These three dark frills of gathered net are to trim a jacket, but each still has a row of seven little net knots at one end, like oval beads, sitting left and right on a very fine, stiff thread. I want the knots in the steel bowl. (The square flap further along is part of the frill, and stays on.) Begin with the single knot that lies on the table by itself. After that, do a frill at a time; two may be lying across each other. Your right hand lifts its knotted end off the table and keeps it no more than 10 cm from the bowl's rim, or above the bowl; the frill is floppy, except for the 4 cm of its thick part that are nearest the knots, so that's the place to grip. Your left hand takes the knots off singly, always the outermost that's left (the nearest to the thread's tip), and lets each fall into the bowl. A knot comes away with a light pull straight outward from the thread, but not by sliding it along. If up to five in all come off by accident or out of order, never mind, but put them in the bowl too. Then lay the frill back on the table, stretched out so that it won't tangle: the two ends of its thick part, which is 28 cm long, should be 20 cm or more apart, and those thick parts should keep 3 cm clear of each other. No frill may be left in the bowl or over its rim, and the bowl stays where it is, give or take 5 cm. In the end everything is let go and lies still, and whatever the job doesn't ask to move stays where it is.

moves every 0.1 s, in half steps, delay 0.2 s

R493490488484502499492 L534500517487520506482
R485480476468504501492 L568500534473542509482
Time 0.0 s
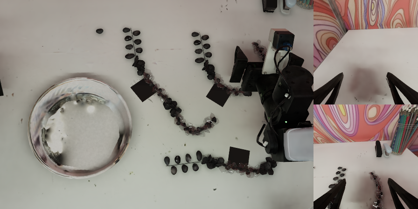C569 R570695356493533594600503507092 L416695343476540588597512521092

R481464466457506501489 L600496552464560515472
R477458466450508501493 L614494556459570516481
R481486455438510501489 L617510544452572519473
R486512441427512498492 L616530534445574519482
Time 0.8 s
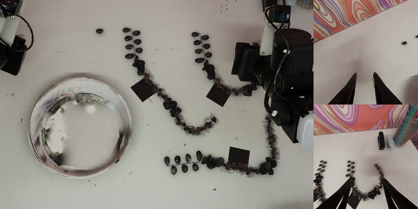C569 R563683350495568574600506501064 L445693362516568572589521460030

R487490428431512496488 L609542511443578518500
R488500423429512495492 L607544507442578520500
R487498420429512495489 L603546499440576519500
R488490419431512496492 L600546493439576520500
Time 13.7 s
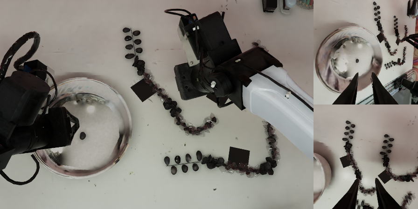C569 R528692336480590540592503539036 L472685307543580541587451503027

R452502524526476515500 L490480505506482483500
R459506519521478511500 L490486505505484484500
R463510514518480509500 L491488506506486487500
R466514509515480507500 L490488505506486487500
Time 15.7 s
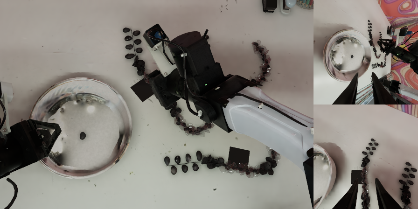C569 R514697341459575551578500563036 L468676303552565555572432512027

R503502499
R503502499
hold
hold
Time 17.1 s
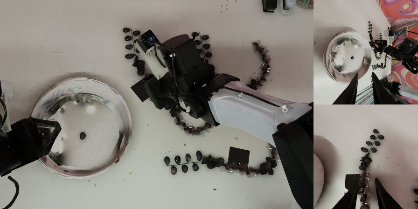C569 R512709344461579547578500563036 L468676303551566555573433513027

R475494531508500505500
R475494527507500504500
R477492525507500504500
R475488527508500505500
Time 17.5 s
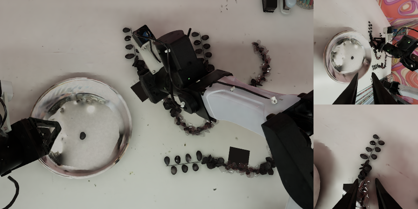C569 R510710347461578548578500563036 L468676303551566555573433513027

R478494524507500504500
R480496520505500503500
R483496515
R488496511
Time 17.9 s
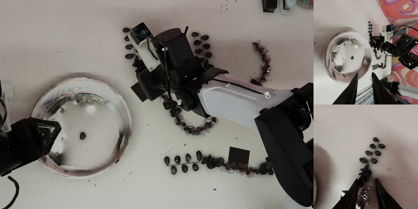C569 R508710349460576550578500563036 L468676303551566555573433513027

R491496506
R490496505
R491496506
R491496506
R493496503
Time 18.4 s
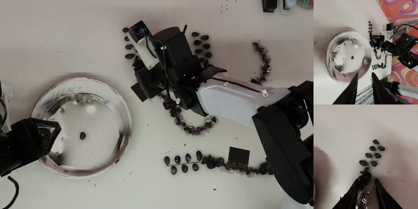C569 R507710350459576550577500563036 L468677303551566555573433513027

R494496501
R497496501
R499496502
R501496503
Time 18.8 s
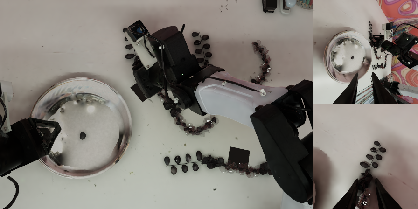C569 R506710350459576550577499564036 L468677303551566555573433513027

hold
hold
hold
hold
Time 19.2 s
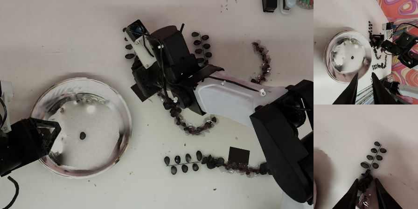C569 R506710351459576550577499564036 L468677303551566555573433513027

R502506501502502501485
R500512500502500501485
R500512500502500501470
R501512498500500500478
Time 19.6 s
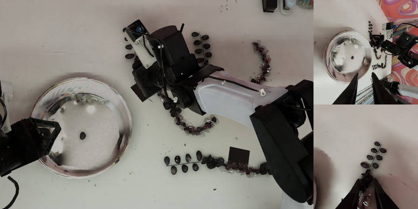C569 R506710351459576550577499564022 L468677303551566555573433513027

R502510497500500500491
R502510497500500500491
R502510497500500500491
R525480495505480503491
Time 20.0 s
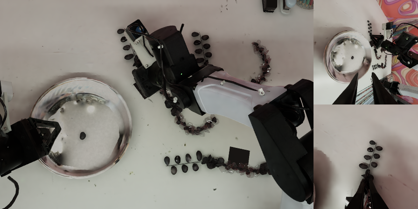C569 R506710351459575551577499564009 L468677303551566555573433513027

R547448490513458506491
R560422477517438506491
R560398470523426508491
R532386447528416508491
R516394420528410508491
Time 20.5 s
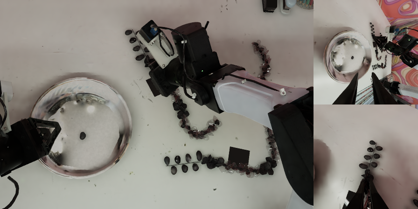C569 R516704351449573546565498576009 L468677303551566555573433513027

R494418387526406505491
R483434370523406501491
R472452363524408499491
R465462361525412497491
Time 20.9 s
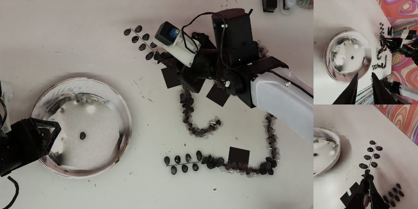C569 R517690341432566532531486594009 L468677303551566555573433513027

R452474364525414497491
R440480368527414496491
R436494411527420496491
R438502453527428496491
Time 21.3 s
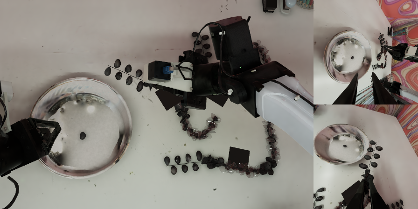C569 R510687324425566511490473596009 L468677303551566555573433513027

R450504496524440499491 L513510509
R463514510520448499491 L525520516
R482506498510464499491 L525518516
R493496486503476502491 L517510514
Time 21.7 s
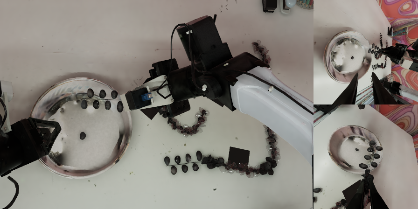C569 R502690322427569497461462584009 L468677304551566555573433513027

R498486477500484504491 L508496510
R497484479497488505491 L507488507505498496500
R496484481497490505491 L506490506
R496482483496492507491 L506492506
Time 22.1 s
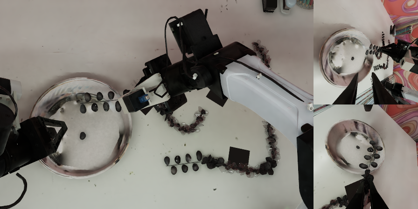C569 R501691322429570494454460579009 L470680305550568554574434514027

R497484486497494505491 L505492503
R498488489497496505491 L503494502
R499490494
R498492499
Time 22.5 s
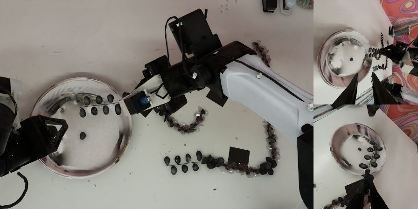C569 R501690321428569490452461579009 L470679305551566555573433513027

R500492500
R501494503
R501494503
R501494503
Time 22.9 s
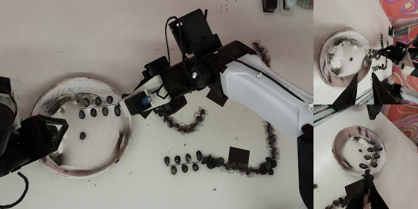C569 R501690320427568489452461579009 L470679305551566555573433514027

R501494503
R501496503
hold
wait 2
L515512517499502502500
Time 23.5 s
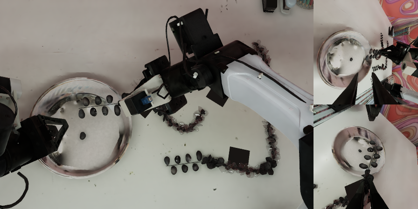C569 R501689320427568490452461579009 L470679305551566555573433514027

L527522529
L534526536499504502500
L532518535500506500500
L527504532504504498500
L525492531508506495500
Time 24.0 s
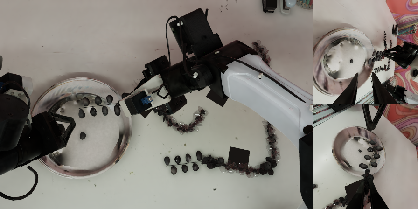C569 R501689320427568490452461579009 L473686309549571551575436516027

L523496524507506497500
L520502517504504498500
L520504513504504498500
L519504512504504498500
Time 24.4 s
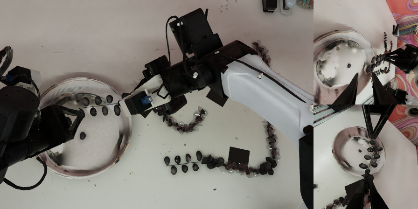C569 R501689320427568490452461579009 L476687312550570552575435515027

L520506510
L513506509
L511504505
L505502503
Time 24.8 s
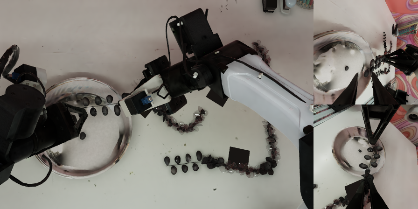C569 R501689320427568490452461579009 L478688314551569552574435513027

L504502500
L504504500
L503504499
L503504499
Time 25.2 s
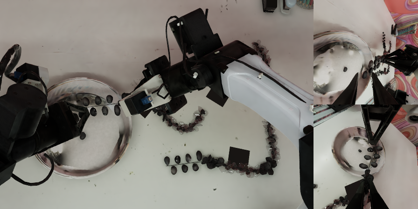C569 R501689320427568490452460579009 L479687314551568553574434513027

hold
hold
L501502498500502500472
L501502498500502500472
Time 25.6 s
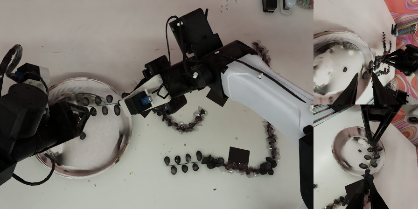C569 R501689320427568490452460578009 L479688314551568552574434513027

L500502500500502500490
L500500500500502500494
L501500498500502500494
L501500498500502500494
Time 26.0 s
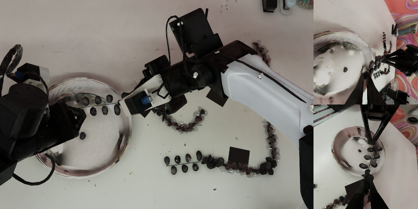C569 R501689320427568490452460578009 L479688314551568552574434513006

L503506485
L506512473
L507516459
L508518455
L498510466
L490506479500490500494
L469480485501502506522
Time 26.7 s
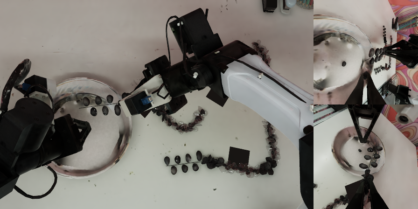C569 R501689320427568490452460578009 L482690307554568549575434509006

L450458485500516512522
L450458485497520515517
L461452506498530518500
L469462518494536520500
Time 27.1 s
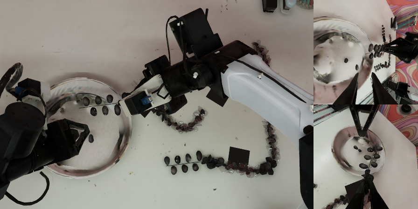C569 R501689320427568490452460578009 L477684307555567550576435505027

L468466532491538521500
L492486535493548522500
L512506529493552522500
L517518514493544519500
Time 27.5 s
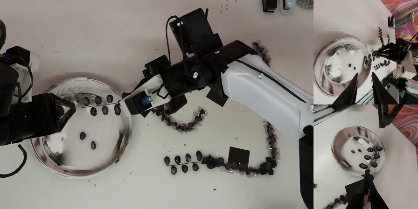C569 R501689320427568490452460578009 L473675316556571543580441494027

L518528502493538515500
L514524497497532512500
L514526500498528511500
L513524501496522509500
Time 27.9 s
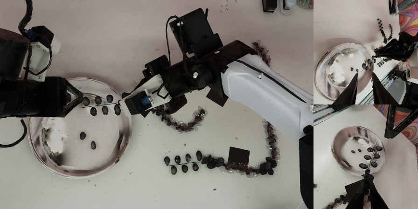C569 R501689320427568490452460578009 L477679319557577529582447478027

L509514497497516508500
L508510498498510503500
L508510495496506502500
L511512498
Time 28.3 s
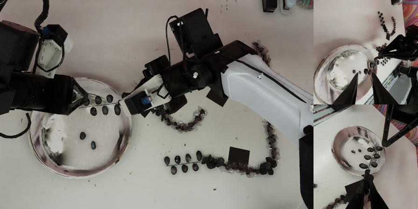C569 R501689320427568490452460578009 L479683321556579525582450471027

L512514500
L512512503
L511506505
L509504501
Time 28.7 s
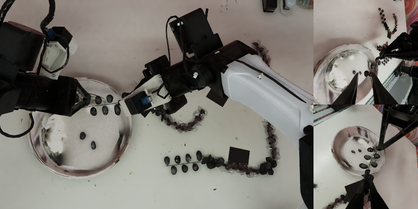C569 R501689320427568490452460578009 L480685321556580522582451471027

L506502499
hold
hold
hold
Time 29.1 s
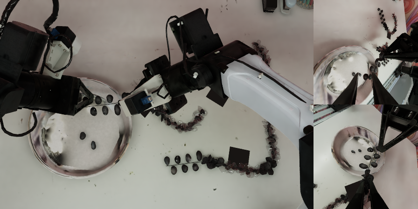C569 R501689320427568490452460578009 L481685322557579523581450470027

hold
hold
hold
hold
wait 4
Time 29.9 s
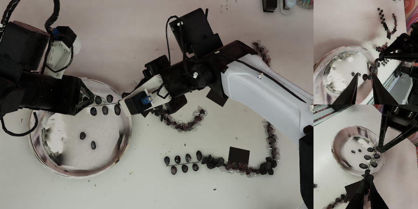C569 R501689320427568490452460578009 L481686321557579522582450470027

hold
hold
L500500500502500501472
L499500502502500501472
